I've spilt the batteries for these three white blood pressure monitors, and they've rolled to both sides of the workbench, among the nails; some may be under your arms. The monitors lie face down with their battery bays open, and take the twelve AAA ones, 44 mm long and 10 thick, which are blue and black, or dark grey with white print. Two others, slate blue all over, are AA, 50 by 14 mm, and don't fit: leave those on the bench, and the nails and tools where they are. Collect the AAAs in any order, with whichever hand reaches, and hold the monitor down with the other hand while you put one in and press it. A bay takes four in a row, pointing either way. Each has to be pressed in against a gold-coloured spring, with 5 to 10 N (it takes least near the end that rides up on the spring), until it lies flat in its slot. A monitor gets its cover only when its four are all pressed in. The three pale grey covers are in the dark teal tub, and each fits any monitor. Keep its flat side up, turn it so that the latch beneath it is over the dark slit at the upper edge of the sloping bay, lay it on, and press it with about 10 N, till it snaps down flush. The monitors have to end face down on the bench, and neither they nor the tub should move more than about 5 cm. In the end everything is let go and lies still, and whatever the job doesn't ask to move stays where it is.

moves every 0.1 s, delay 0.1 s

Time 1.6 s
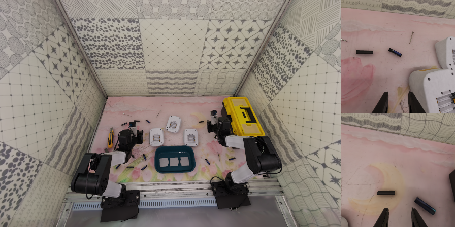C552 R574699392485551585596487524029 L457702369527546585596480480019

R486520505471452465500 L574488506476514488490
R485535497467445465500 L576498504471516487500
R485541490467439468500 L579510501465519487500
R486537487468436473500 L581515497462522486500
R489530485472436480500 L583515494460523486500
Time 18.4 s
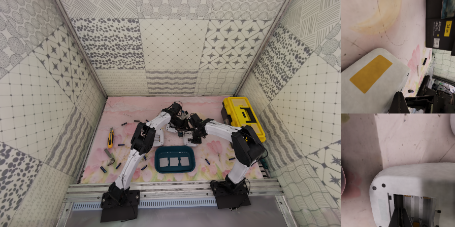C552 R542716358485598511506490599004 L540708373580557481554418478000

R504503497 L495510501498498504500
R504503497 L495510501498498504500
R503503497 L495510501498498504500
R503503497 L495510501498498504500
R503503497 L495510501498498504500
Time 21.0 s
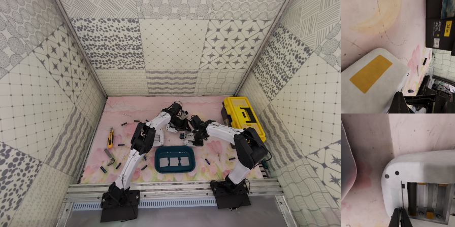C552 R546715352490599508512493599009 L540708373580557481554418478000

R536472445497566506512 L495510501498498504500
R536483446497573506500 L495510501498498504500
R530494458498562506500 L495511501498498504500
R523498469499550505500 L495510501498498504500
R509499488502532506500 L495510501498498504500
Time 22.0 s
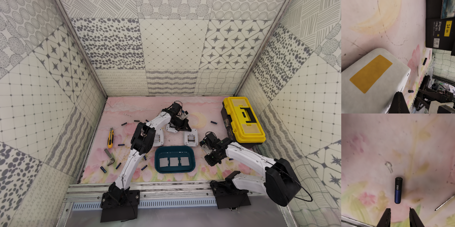C552 R567715322499600503584500554025 L540708373580557481554418478000

R489491517507504507500 L495510501498498504500
R489491516507503506500 L495510501498498504500
R489491515507503506500 L495510501498498504500
R489491515507503506500 L495510501498498504500
R490491514506503506500 L495510501498498504500
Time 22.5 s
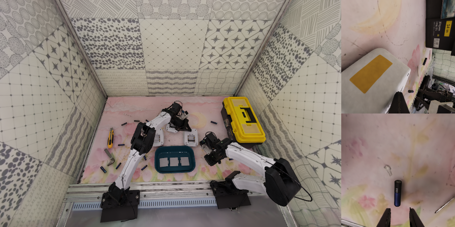C552 R567715323498600504585499553025 L540708373580557481554418478000

R491491511505502505500 L495510501498498504500
R493492509504501504500 L495510501498498504500
R495494506502500503500 L495510501498498504500
R497497503 L495510501498498504500
L495511501498498504500
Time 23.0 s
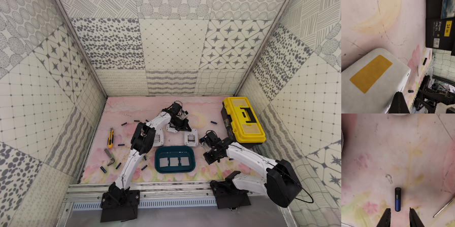C552 R565713326494599510586500551025 L540708373580557481554418478000

L495510501498498504500
L495510501498498504500
R501501498 L495510501498498504500
R501501498 L495510501498498504500
R501501499 L495510501498498504500
R501501499 L495510501498498504500
L495510501498498504500
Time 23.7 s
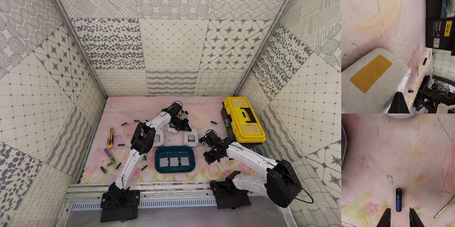C552 R564713326493599510586501551025 L540708373580557481554418478000

L495510501498498504500
L495510501498498504500
R498509501501502501500 L495510501498498504500
R496517504502503502500 L495510501498498504500
R497524502501503502500 L495510501498498504500
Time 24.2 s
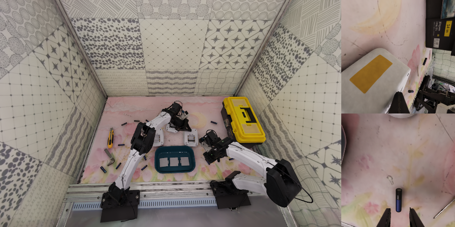C552 R564713326493599510586501552025 L540708373580557481554418478000

R499528499 L495510501498498504500
R501524496499502500500 L495510501498498504500
R502520495499502500500 L495510501498498504500
R504517493498502499500 L495510501498498504500
R505516490497502498500 L495510501498498504500
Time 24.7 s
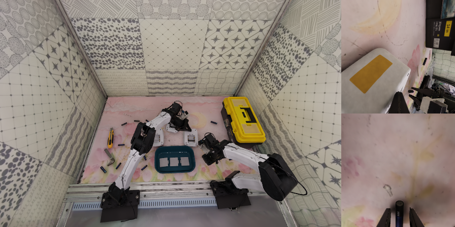C552 R564721325494600508586501551025 L540708373580557481554418478000

R504511492497502499495 L495510501498498504500
R503509494498502499495 L495510501498498504500
R501508497499502500476 L495510501498498504500
R498508499500502501479 L495510501498498504500
R499500498500502501492 L495510501498498504500
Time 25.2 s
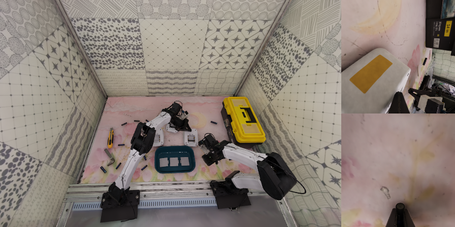C552 R565722326495600508586501551009 L540708373580557481554418478000

R499492497500502501492 L495510501498498504500
R496478503500502501492 L495510501498498504500
R493465510 L495510501498498504500
R482459529506488505492 L495510501498498504500
R474462541510475509492 L495510501498498504500
R464471549517458510492 L495510501498498504500
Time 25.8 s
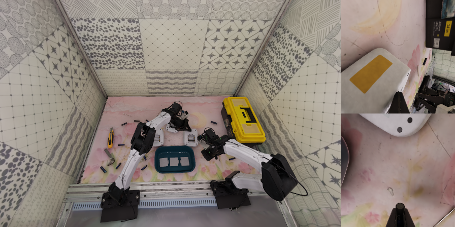C552 R561712332490599512584501554009 L540708373580557481554418478000

R455478552523445511492 L495510501498498504500
R449486554532438510492 L495510501498498504500
R448488556540436511492 L495510501498498504500
R453490552542442509492 L495510501498498504500
R460492545542448508492 L495510501498498504500
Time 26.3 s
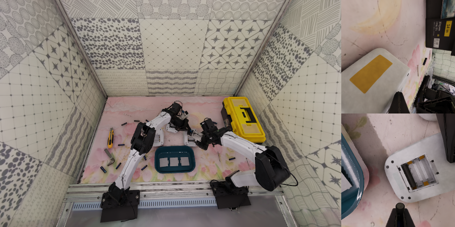C552 R546706351466591526537487592009 L540708373580557481554418478000

R472500528529464505492 L495510501498498504500
R482506515517478503492 L495510501498498504500
R489507506508488502492 L495510501498498504500
R494508501503494502492 L495510501498498504500
R496507499502496502492 L495510501498498504500
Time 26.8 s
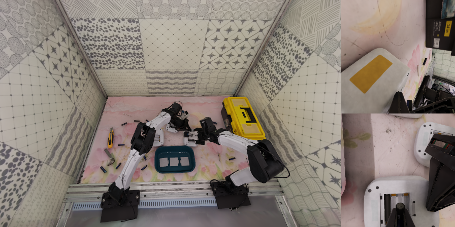C552 R539707360452581533503464593009 L540708373580557481554418478000

R497505498 L495510501498498504500
R497504498 L495510501498498504500
R497504498 L495510501498498504500
R498504498 L495510501498498504500
R498504498 L495510501498498504500
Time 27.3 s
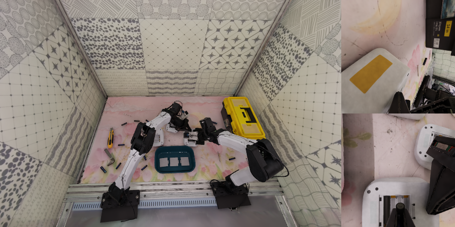C552 R538707360451581533501462593009 L540708373580557481554418478000

R498503498 L495510501498498504500
R499501499 L495510501498498504500
L495510501498498504500
L495510501498498504500
L495510501498498504500
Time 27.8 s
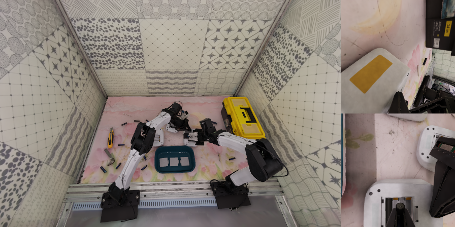C552 R538708360450580533501463593009 L540708373580557481554418478000

L495510501498498504500
L495510501498498504500
R501505502499501498492 L495510501498498504500
R502509503498502497492 L495510501498498504500
R502510503498502497492 L495510501498498504500
R502509503499502497492 L495510501498498504500
R502506503500502498492 L495510501498498504500
R502507503499502498492 L495511501498498504500
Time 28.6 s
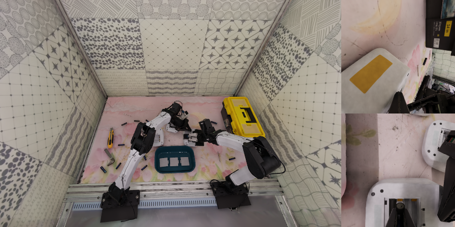C552 R538712359451582531501465594009 L540708373580557481554418478000

R502507502499502498492 L495510501498498504500
R503507501498502497492 L495510501498498504500
R503505501499502497492 L495510501498498504500
R503503502500502497492 L495510501498498504500
R503502502500502497492 L495510501498498504500
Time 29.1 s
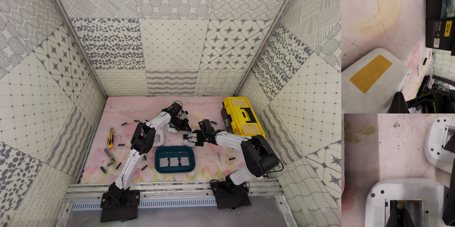C552 R538713359452582530501467594009 L540708373580557481554418478000

R505502502500503497492 L495510501498498504500
R506502502500503496492 L495510501498498504500
R505502502500503496492 L495510501498498504500
R505502501500503497492 L495510501498498504500
R504501501500502497492 L495510501498498504500
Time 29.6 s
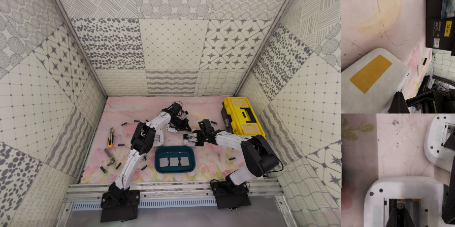C552 R539714360453583530501466594009 L540708373580557481554418478000

R503501501499502498492 L495510501498498504500
R503501501499502498492 L495510501498498504500
R503501500 L495510501498498504500
L495510501498498504500
L495510501498498504500
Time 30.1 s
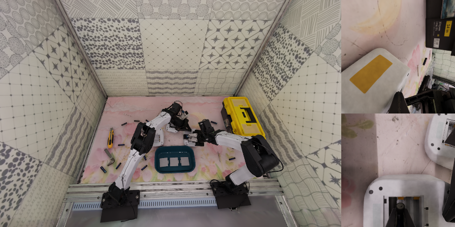C552 R540714360455584531501466594009 L540708373580557481554418478000

L495510501498498504500
L495510501498498504500
L495510501498498504500
L495510501498498504500
L495510501498498504500
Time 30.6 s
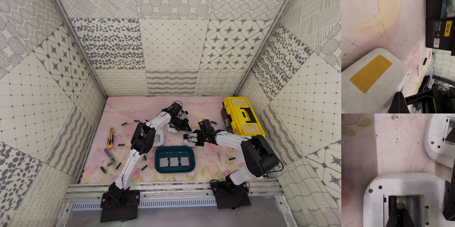C552 R540714360455584531502466594009 L540708373580557481554418478000

R499499500500500500514 L495510501498498504500
R499500500500500500509 L495510501498498504500
R499499501501500500507 L495511501498498504500
R498499502 L495510501498498504500
R498499502 L495510501498498504500
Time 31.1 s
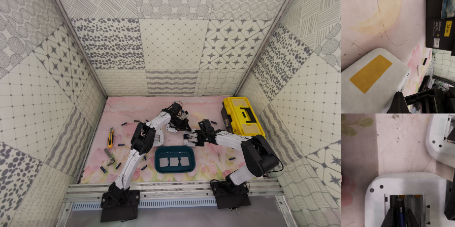C552 R540714360456584530502467594018 L540708373580557481554418478000

R499499502 L495510501498498504500
R500499502 L495510501498498504500
R499489504504500502500 L495510501498498504500
R498479506507500503500 L495510501498498504500
R493480505506498505500 L495510501498498504500
R489483504505497507500 L495510501498498504500
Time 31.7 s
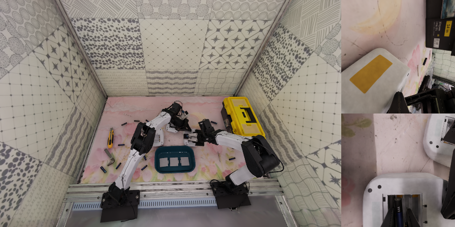C552 R540713360455583532503465594018 L540708373580557481554418478000

R491493502502497506489 L495510501498498504500
R492499500500497504489 L495510501498498504500
R495506497498498502495 L495510501498498504500
R496511495496498501500 L495510501498498504500
R498518494494498500500 L495510501498498504500
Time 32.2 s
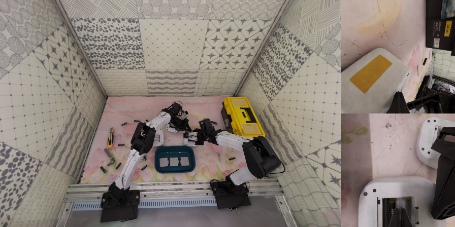C552 R539711361453582533503463593004 L540708373580557481554418478000

R499522492492498499500 L495510501498498504500
R500523490492498499500 L495510501498498504500
R502525485490498498500 L495510501498498504500
R504523482489498497500 L495510501498498504500
R504524479488498497500 L495510501498498504500
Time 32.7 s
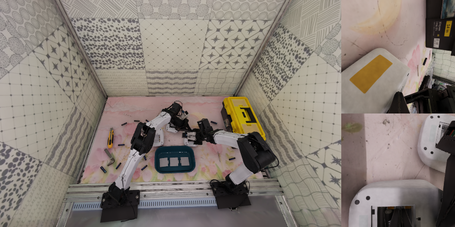C552 R537715364452581533503464593003 L540708373580557481554418478000

R505525478488498496500 L495510501498498504500
R506526477488498496500 L495510501498498504500
R506513482492499497500 L495510501498498504500
R505499486496499499500 L495510501498498504500
R505500486496499499500 L495510501498498504500
R505500486496499499500 L495510501498498504500
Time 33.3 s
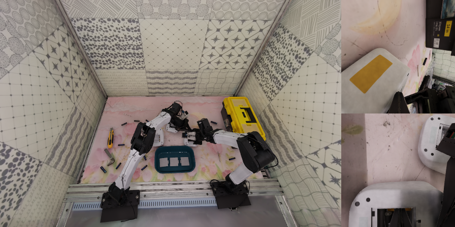C552 R537715363452581532502464593003 L540708373580557481554418478000

R504502487496499499500 L495510501498498504500
R504503488496499499500 L495510501498498504500
R504503488496499499500 L495510501498498504500
R504503488496499499500 L495510501498498504500
R503503488497499499500 L495510501498498504500
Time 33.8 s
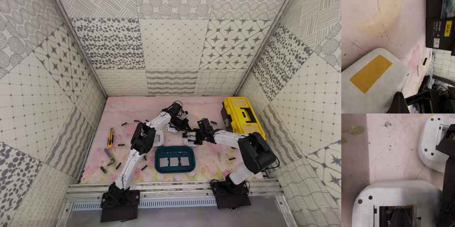C552 R537714363452582532502465594003 L540708373580557481554418478000

R503504490497499499500 L495510501498498504500
R502505492497499499500 L495510501498498504500
R502506494497499499500 L495510501498498504500
R501505494 L495510501498498504500
R501505495 L495510501498498504500
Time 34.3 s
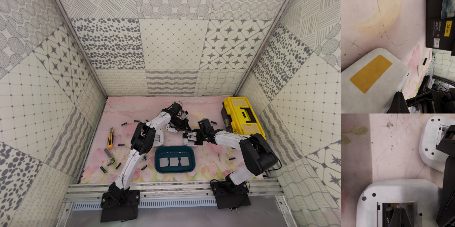C552 R538713362452582532502465594003 L540708373580557481554418478000

R501505495 L495510501498498504500
R502505495 L495511501498498504500
R501505495 L495510501498498504500
R501505495 L495510501498498504500
R501505495 L495510501498498504500
R501505495 L495510501498498504500
R501505496 L495510501498498504500
R501505496 L495510501498498504500
R501504496 L495510501498498504500
R501504496 L495510501498498504500
R501504496 L495510501498498504500
R501504496 L495510501498498504500
R501504496 L495510501498498504500
R501504496 L495510501498498504500
R501504496 L495510501498498504500
R501504496 L495510501498498504500
R501504496 L495510501498498504500
R501500501501501500500 L495510501498498504500
R501495506504501500500 L495510501498498504500
R500488507505501501500 L495510501498498504500
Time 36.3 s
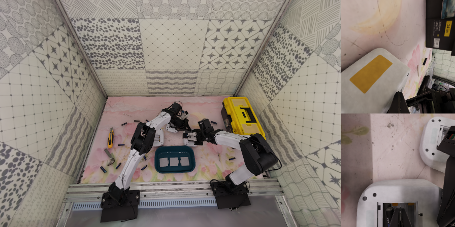C552 R538713362451581532502464593003 L540708373580557481554418478000

R499481508507501502500 L495510501498498504500
R499476509509501503500 L495510501498498504500
R498471511510502504500 L495510501498498504500
R497473512510504498514 L495510501498498504500
R490466523514506495514 L495510501498498504500
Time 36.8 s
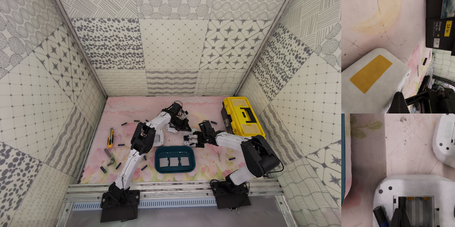C552 R540715357453584527501469595006 L540708373580557481554418478000

R488466524513508490508 L495510501498498504500
R489468525512510488500 L495510501498498504500
R489464535515512488500 L495510501498498504500
R490467537516513487500 L495510501498498504500
R491473535515511492500 L495510501498498504500
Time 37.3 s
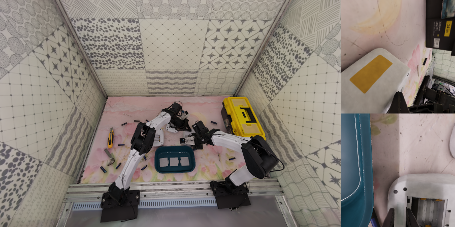C552 R539714352472593523497475597016 L540708373580557481554418478000

R492476536515509497500 L495510501498498504500
R491475537516508502500 L495510501498498504500
R487475539517506505500 L495510501498498504500
R483474541518505506500 L495510501498498504500
R481473542518504507500 L495510501498498504500
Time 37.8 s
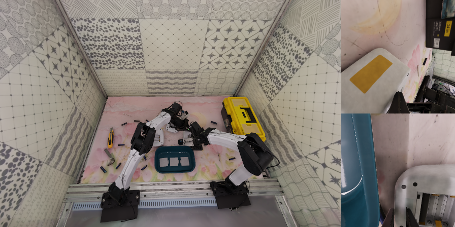C552 R542717350485597521498479598016 L540708373580557481554418478000

R480472542518504508500 L495510501498498504500
R480472541518503508500 L495510501498498504500
R480472541519503508500 L495511501498498504500
R480472541519503508500 L495510501498498504500
R480472541519503508500 L495510501498498504500
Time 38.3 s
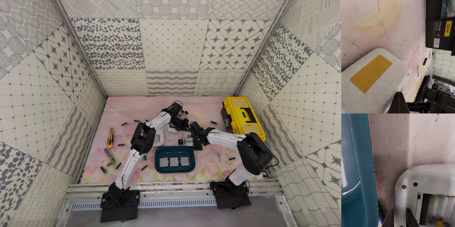C552 R542717350486597521498479598016 L540708373580557481554418478000

R480473539518503509500 L495510501498498504500
R481477533515502508500 L495510501498498504500
R486483523511501507500 L495510501498498504500
R489487516508500506500 L495510501498498504500
R492491511506500504500 L495510501498498504500
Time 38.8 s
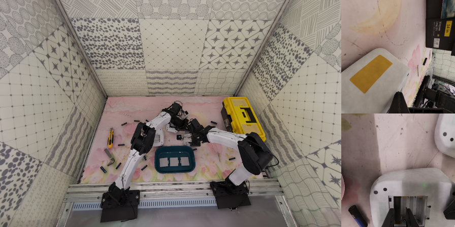C552 R538712358483593532502468595016 L540708373580557481554418478000

R494493507504500503500 L495510501498498504500
R497495504502500502500 L495510501498498504500
R498496502 L495510501498498504500
R499497500 L495510501498498504500
R499497500 L495510501498498504500
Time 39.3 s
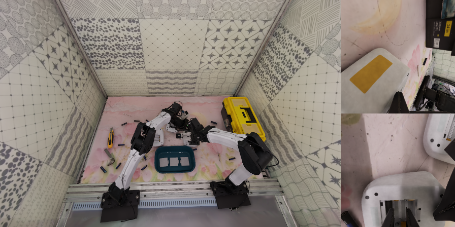C552 R537711361481591536503464593016 L540708373580557481554418478000

R500498499 L495510501498498504500
L495510501498498504500
L495510501498498504500
L495510501498498504500
L495510501498498504500
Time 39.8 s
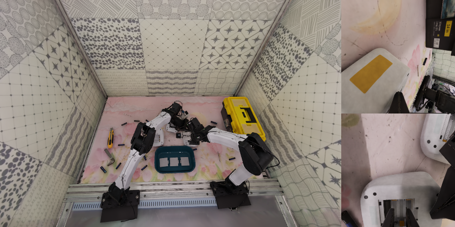C552 R537710361480591536503464593016 L540708373580557481554418478000

L495510501498498504500
L495510501498498504500
L495510501498498504500
L495510501498498504500
R504495491496497500500 L495510501498498504500
R507489483492494501500 L495510501498498504500
R515490470482485503500 L495510501498498504500
R522496459473476505500 L495510501498498504500
R520507453468472506500 L495510501498498504500
R512514447466468507500 L495510501498498504500
